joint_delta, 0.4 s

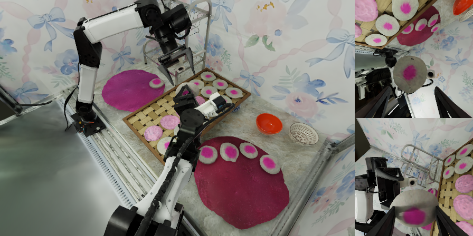R joints 28 60 25 38 -19 66, 291 -89 267, 68 73 5, 34 -26 -91, 67. L joints -31 116 130 -78 50 -93, 310 -35 301, -17 -79 -58, 80 -46 39, 78. Camera -20 -375 672, 41 46 -79, 74 -67 0

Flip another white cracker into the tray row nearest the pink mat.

R500501500499500500486 L490520522487493502514
